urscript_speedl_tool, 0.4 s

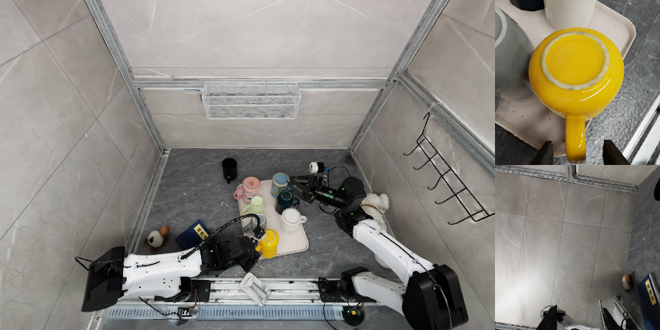R 163 584 406, -91 -4 41, 2 99 14, 35. L 33 794 234, 56 75 36, 65 -13 -75, 41. Camera 891, 0 77 64, 100 0 0

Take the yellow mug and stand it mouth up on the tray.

speedl(in_tool([0.000, 0.000, 0.000, 0.00, 0.00, 0.00]), a=5) # right
rq_move(162) # right
speedl(in_tool([0.001, 0.001, 0.001, 0.00, 0.00, 0.00]), a=5) # left
rq_move(141) # left
